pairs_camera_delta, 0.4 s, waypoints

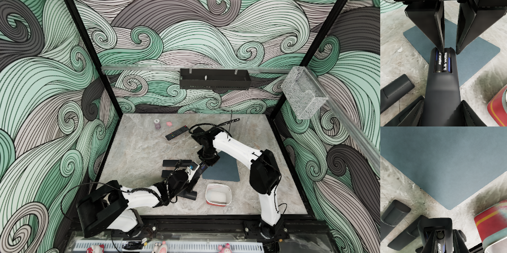R 91 200 873, 0 67 74, 71 53 -47, 21. L 22 254 850, 57 -14 81, 73 54 -43, 44. Camera 901, 2 -64 -77

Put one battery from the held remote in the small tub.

R: position x=-1 y=-4 z=-3 rotation rx=+1.3 ry=-0.3 rz=+0.9 grip=-1 | L: position x=+3 y=-2 z=-2 rotation rx=+0.3 ry=+0.8 rz=-0.4 grip=-44
